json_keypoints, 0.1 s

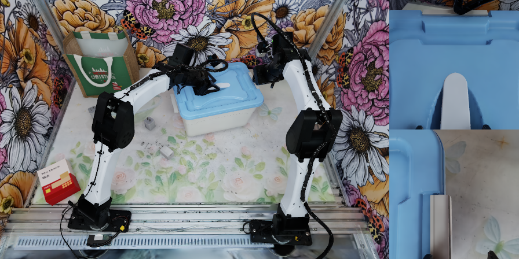R 533 -235 195, 53 17 -83, 31 -95 0, 40. L 487 -60 190, 27 -82 -51, -95 -31 0, 45. Camera -162 -7 844, 55 2 -83, 6 -100 2
{"right": {"points": [469.5, -255.4, 295.2, 523.6, -206.4, 195.3, 541.9, -263.6, 195.2]}, "left": {"points": [454.7, 38.1, 251.5, 456.3, -70.2, 190.3, 518.0, -49.7, 190.4]}}

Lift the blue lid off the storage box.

{"right": {"points": [468.3, -254.9, 287.6, 518.0, -207.1, 184.9, 536.2, -264.0, 184.6]}, "left": {"points": [454.9, 38.0, 250.8, 477.4, -63.1, 189.4, 496.4, -56.9, 189.3]}}
